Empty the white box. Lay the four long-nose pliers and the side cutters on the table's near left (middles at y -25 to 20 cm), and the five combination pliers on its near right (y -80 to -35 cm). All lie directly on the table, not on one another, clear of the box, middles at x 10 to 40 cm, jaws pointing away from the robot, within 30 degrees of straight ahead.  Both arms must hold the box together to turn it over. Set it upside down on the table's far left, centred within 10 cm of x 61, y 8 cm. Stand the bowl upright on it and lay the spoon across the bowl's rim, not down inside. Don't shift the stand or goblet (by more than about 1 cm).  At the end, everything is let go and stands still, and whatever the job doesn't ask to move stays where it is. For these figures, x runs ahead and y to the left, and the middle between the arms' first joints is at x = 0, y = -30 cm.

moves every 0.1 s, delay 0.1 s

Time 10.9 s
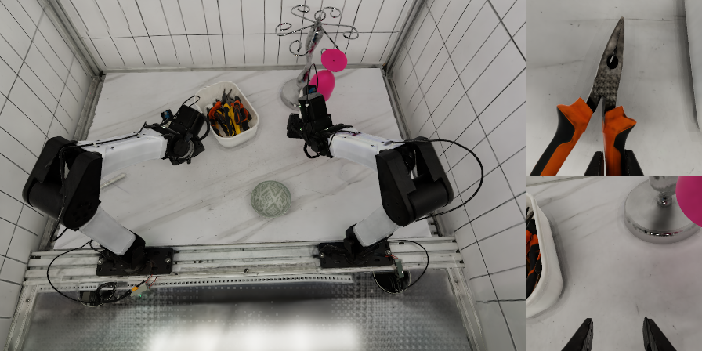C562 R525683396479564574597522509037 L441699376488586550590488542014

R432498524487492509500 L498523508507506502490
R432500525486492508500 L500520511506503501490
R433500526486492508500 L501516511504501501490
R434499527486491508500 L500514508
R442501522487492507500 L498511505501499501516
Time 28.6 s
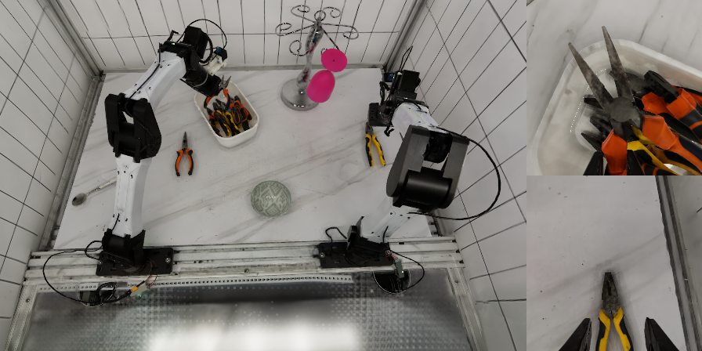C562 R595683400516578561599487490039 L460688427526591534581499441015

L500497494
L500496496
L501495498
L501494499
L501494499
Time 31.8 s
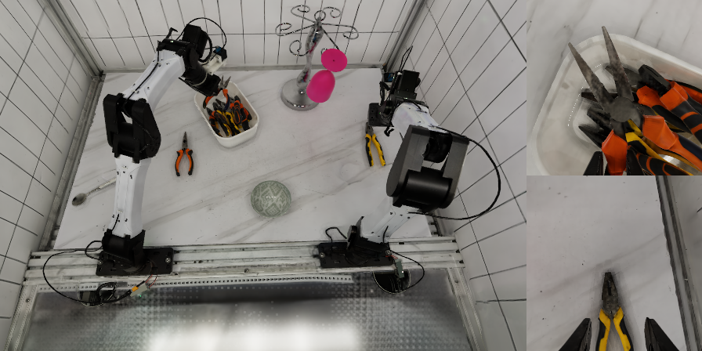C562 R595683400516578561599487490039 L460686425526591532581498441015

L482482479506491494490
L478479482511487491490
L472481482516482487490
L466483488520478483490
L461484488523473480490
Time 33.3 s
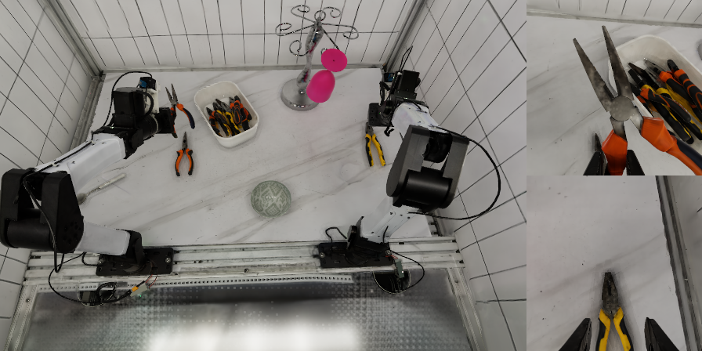C562 R595683400516578561599487490039 L432675393525559576597478485015

L455544462480503521490
L453553455475505525490
L451559450472507527490
L456561452473507525490
L460560456476506523490
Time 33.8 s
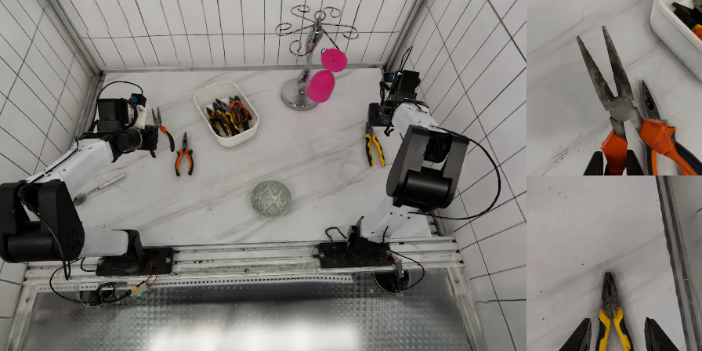C562 R595683400516578561599487490039 L416686380512578561599496486015

L470556468481505518490
L478554478485504513490
L484545487490502509490
L488536494495501507490
L490523500498500505490
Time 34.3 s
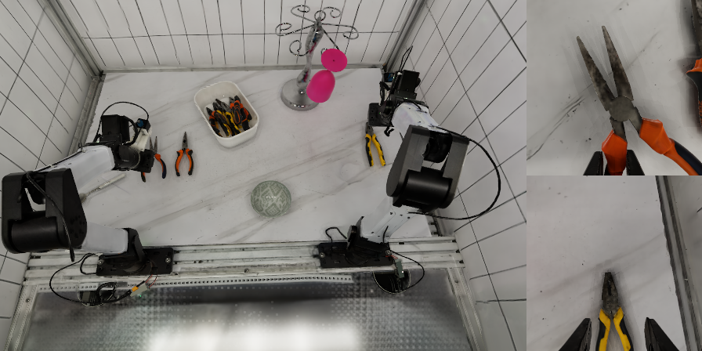C562 R595683400516578561599487490039 L409704368503590544598507479015

L490517502499499504490
L491513502498499504516
L491513499497499504516
L492514497496499504514
L492515494495499503500
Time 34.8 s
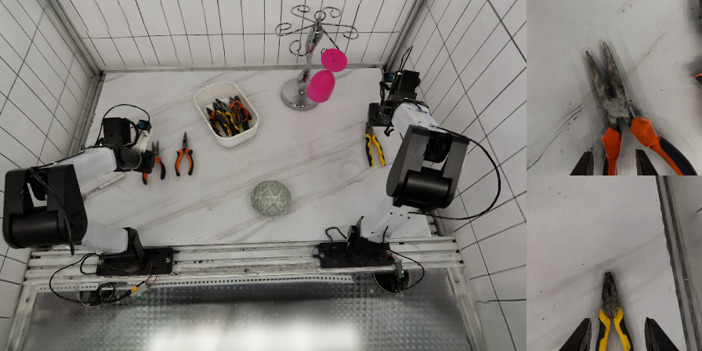C562 R595683400516578561599487490039 L409704371502588548597509479030

L492516493494499503500
L493514492495499503500
L495510494496499502500
L498506495
L499500497
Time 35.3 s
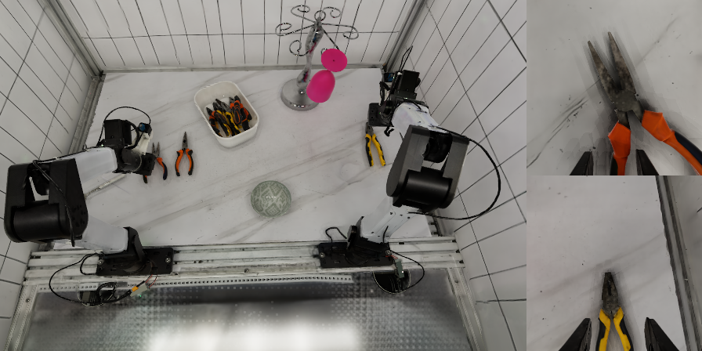C562 R595683400516578561599487490039 L407708369500590544597510479030

L499496497
L500486496
L500476495
L503460497
L504447501501499498500
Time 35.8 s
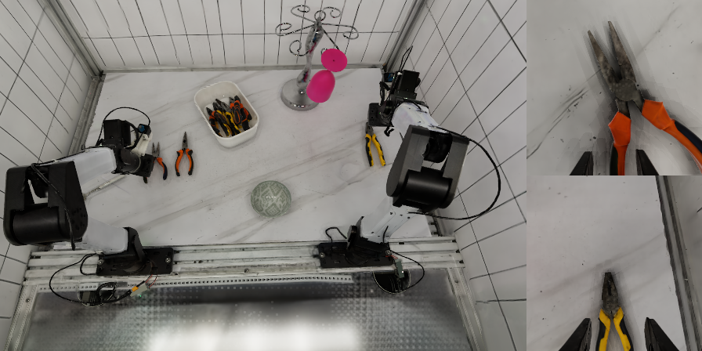C562 R595683400516578561599487490039 L407705368500590543597510479030

L514448506499493494500
L524454508496489490500
L541470513493481484500
L551482519491474479500
L558494525489467475500
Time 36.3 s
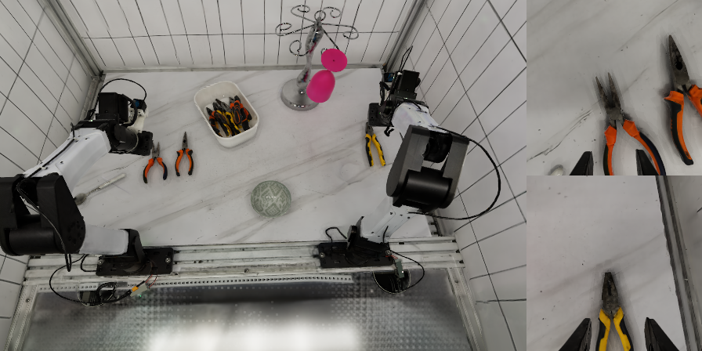C562 R595683400516578561599487490039 L414687375503589546599503488030

L560496529489462472500
L562494534490459471500
L564492536491458470500
L565491537491458470500
L566492535491459469500
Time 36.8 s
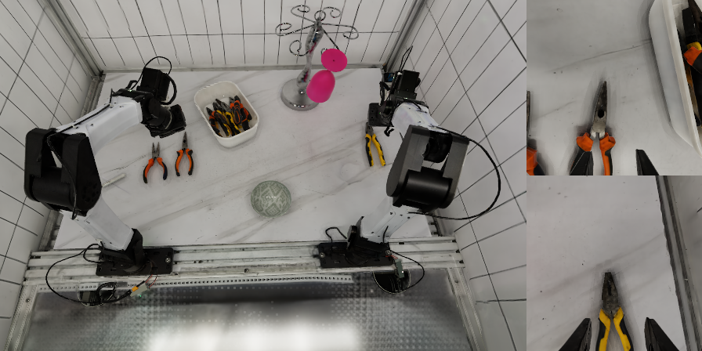C562 R595683400516578561599487490039 L438687391513591540593475528030

L560492531491463472500
L554493526492466474500
L541493519493473479500
L531494513495480484500
L519494507496487489500
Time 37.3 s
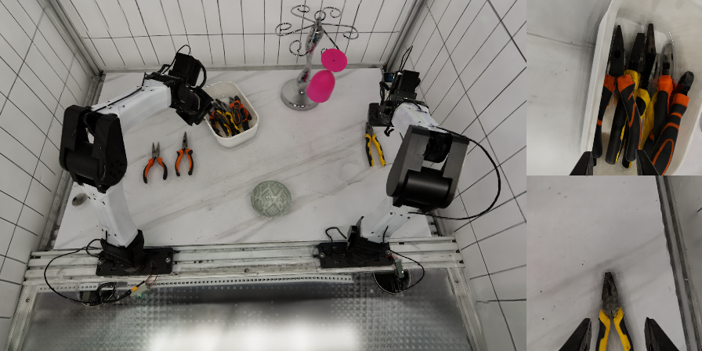C562 R595683400516578561599487490039 L458686403522588541565455562030

L513494504498492493500
L510494501498496495500
L509495500499498496500
L510495500499499497500
L509496499499500497500
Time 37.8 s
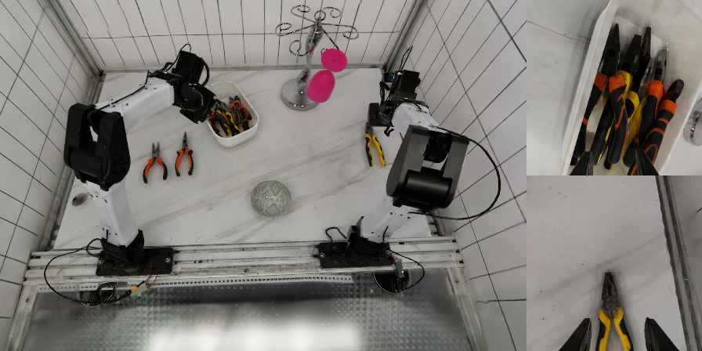C562 R595683400516578561599487490039 L459685405523588542556453568030

L508497499
L504499498
L501501498
L500501499
hold
